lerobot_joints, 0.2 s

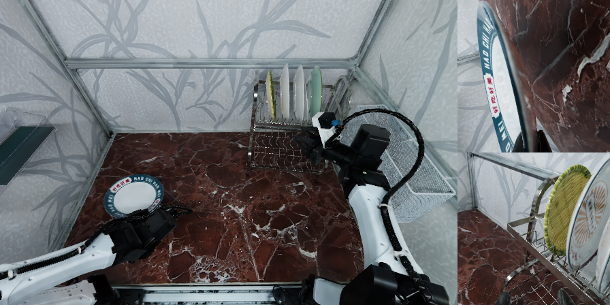R joints -17 76 64 -3 -57 -22, 393 -280 351, 76 64 -14, 65 -74 17, 40. L joints -48 68 32 -36 -55 30, 239 245 115, 72 42 -55, -56 -13 -82, 6. Camera -49 -59 799, 64 0 -77, 0 -100 0
{"right_j1.pos": -16.9, "right_j2.pos": 75.7, "right_j3.pos": 63.8, "right_j4.pos": -3.3, "right_j5.pos": -56.6, "right_j6.pos": -22.4, "right_grip.pos": 42, "left_j1.pos": -47.6, "left_j2.pos": 67.6, "left_j3.pos": 31.9, "left_j4.pos": -36.3, "left_j5.pos": -55.1, "left_j6.pos": 30.4, "left_grip.pos": 6}

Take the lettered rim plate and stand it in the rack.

{"right_j1.pos": -13.5, "right_j2.pos": 73.7, "right_j3.pos": 56.8, "right_j4.pos": 4.1, "right_j5.pos": -58.5, "right_j6.pos": -27.6, "right_grip.pos": 43, "left_j1.pos": -45.9, "left_j2.pos": 64.0, "left_j3.pos": 37.3, "left_j4.pos": -38.3, "left_j5.pos": -46.8, "left_j6.pos": 42.9, "left_grip.pos": 0}
